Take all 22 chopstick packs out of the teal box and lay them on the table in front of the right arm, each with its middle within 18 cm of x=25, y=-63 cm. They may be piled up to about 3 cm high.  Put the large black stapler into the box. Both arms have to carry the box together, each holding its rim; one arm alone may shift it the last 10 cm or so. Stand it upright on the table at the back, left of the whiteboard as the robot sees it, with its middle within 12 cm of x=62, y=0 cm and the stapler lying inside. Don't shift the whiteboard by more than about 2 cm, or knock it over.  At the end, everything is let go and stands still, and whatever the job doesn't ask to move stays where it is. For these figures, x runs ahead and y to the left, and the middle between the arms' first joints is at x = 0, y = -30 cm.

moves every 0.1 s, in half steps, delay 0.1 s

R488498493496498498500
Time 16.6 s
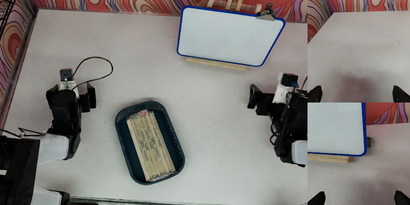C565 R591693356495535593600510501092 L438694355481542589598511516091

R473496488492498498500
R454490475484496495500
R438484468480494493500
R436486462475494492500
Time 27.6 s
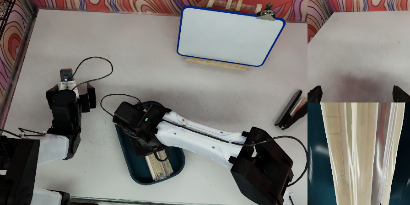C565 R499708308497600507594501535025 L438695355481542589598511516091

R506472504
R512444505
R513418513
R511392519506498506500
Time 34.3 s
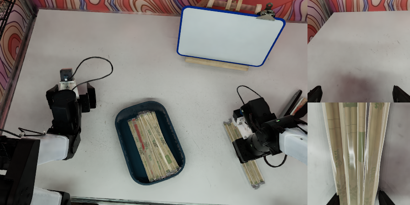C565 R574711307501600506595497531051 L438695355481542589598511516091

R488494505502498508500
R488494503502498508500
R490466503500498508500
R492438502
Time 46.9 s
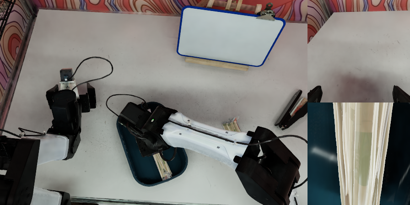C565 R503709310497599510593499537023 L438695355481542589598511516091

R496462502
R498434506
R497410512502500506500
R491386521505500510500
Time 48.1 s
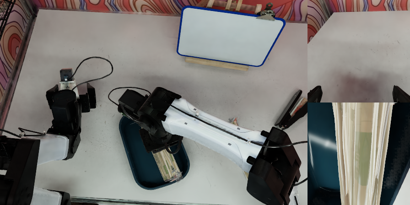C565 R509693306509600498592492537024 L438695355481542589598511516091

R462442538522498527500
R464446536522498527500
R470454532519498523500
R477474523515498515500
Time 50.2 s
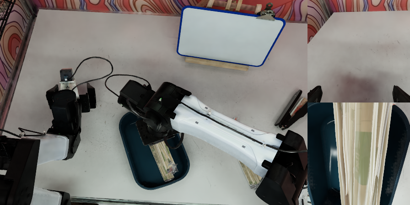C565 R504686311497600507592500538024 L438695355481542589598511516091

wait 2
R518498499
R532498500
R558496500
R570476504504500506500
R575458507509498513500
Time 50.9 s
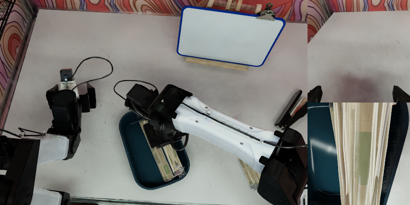C565 R512692309504600502593495537024 L438695355481542589598511516091

R571454512511496515500
R571462510511496515500
R571472508509494511500
R573478508509494511500
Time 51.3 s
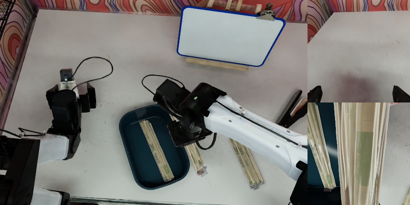C565 R527689310502600503594497535023 L438695355481542589598511516091

R571478508509494511500
R573478508509494511500
R571480508509492511500
R572484506509492509500
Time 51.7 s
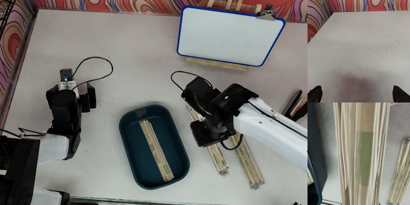C565 R542689310502600504594497533023 L438695355481542589598511516091

R572488506509492509500
R570492506509492509500
R570494506509492509500
R568496506509490509500
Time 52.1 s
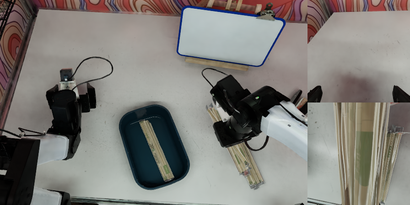C565 R557689310502600504595497532023 L438695355481542589598511516091

R570498506509490509500
R571500508509490509500
R569504508509488509500
R567506508509488509500
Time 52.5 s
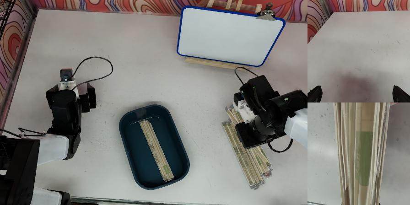C565 R572692310502600504595497530023 L438695355481542589598511516091

R567506508509488509500
R561514510511488509500
R557522513511486509500
R531544512512486507500
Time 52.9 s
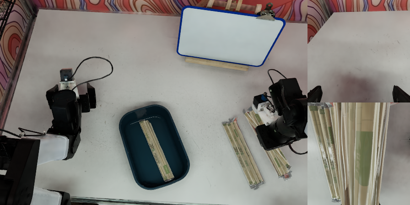C565 R586696309501600502596498529023 L438695355481542589598511516091

R509560515512486507500
R493564518512488507500
R488558525512490507500
R486540529514492507500
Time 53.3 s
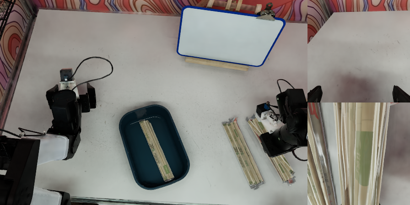C565 R590706308501600501595499532023 L438695355481542589598511516091

R486526529514494507500
R486512525512496507537
R487508517508496507537
R487502511506496508522
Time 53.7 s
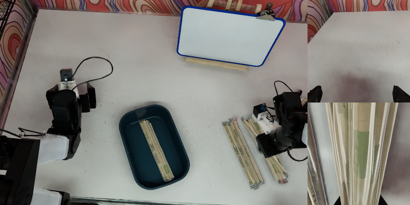C565 R590710310501600505594498533048 L438695355481542589598511516091

R487500509504496508500
R486500507504496508500
R488500507504496508500
R490476505504496506500
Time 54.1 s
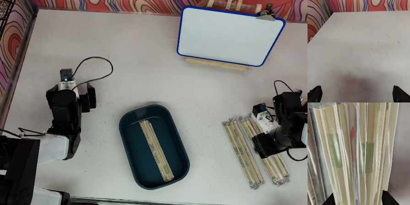C565 R589711311500600506594498534059 L438695355481542589598511516091

R492452502
R490424503
R490400507
R472400504
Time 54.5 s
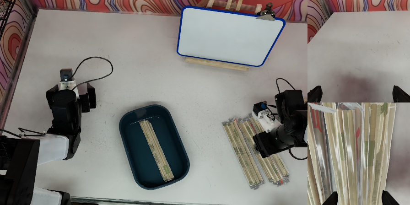C565 R589705311498600507594499535059 L438695355481542589598511516091

R453412491
R429440482496502500532
R421456481496506500532
R419466485498510500517
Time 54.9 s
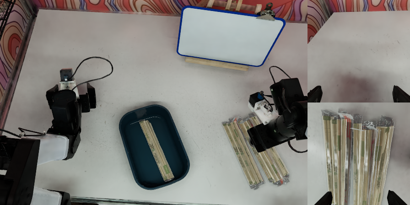C565 R580694312497600509592500539082 L438695355481542589598511516091

R419468493500514500500
R420470499502514500500
R420474501502514498500
R420476501504514498500
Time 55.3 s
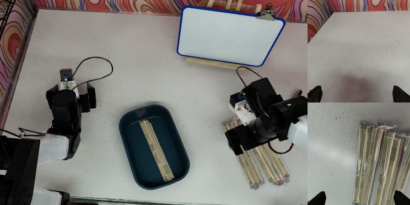C565 R566691310495600508592502540090 L438695355481542589598511516091

R418476503504514498500
R420476505506514498500
R420478505506514496500
R420478505506514496500
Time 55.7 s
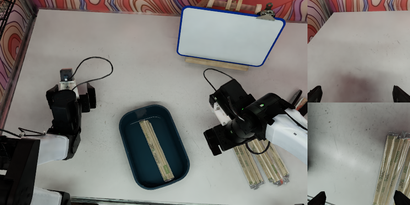C565 R551689309494600508592502540090 L438695355481542589598511516091

R420478505506514496500
R420480507506514498500
R420480505506514498500
R420482505506512496500
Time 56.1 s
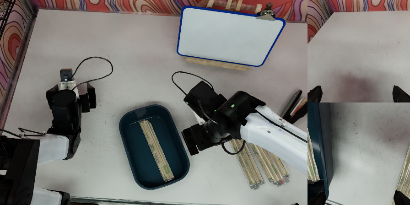C565 R536688309494600508592502538090 L438695355481542589598511516091

R418482505506512496500
R418484505508510496500
R424486503508510496500
R452488503506510496500
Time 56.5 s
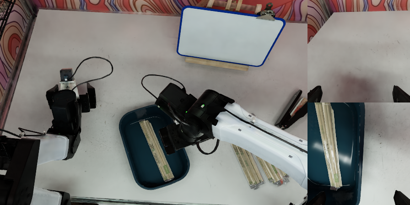C565 R521686308494599509593502537090 L438695355481542589598511516091

R458488505506510496500
R464488506506510496500
R458486507506508496500
R464490502506506496500
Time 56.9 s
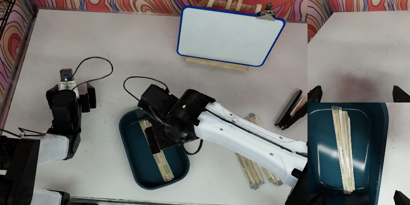C565 R513686308494599509594503535090 L438695355481542589598511516091

R474490504506506494500
R482492505506506494500
R482490507508506496500
R484492505508504496500
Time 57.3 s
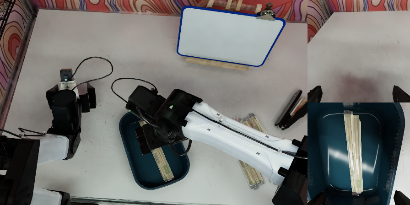C565 R507686308494599509594502535090 L438695355481542589598511516091

R484490505506504496500
R484490505506504496500
R484492507506504496500
R490494505506504496500
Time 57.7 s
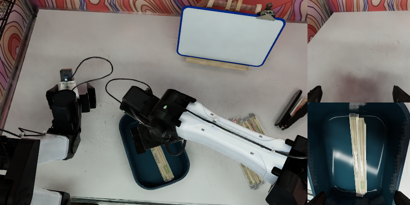C565 R504685308494599509594502535090 L438695355481542589598511516091

R496494504506504496500
R500494504506504496500
R500492506508504496500
R500492506508504496500
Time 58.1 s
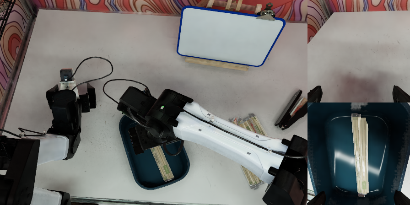C565 R504685308494599509594502534090 L438695355481542589598511516091

R500492506508502496500
R500494506506502498500
R500496506
R502500504
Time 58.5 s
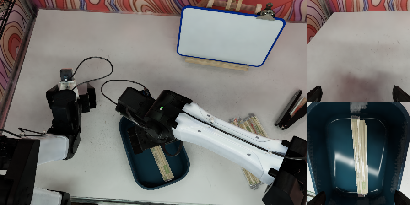C565 R503685308496599512594500534090 L438695355481542589598511516091

hold
hold
hold
hold
